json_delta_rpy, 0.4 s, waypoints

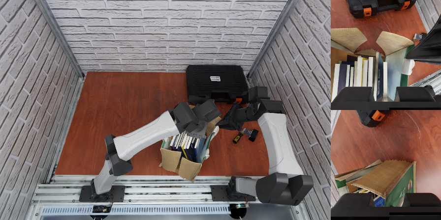R 244 -221 232, 34 45 -83, -47 -68 -56, 11. L 188 -123 244, 37 -36 -85, -37 -90 22, 6. Camera -118 25 928, 54 -1 -84, -1 -100 1

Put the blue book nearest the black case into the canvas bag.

{"right": {"position": {"x": 1.0, "y": -0.3, "z": -1.9}, "rotation": {"roll": 0.0, "pitch": 1.1, "yaw": -1.0}, "grip": 0.00}, "left": {"position": {"x": -0.9, "y": -0.7, "z": -7.5}, "rotation": {"roll": 1.1, "pitch": 1.1, "yaw": 0.0}, "grip": 0.00}}
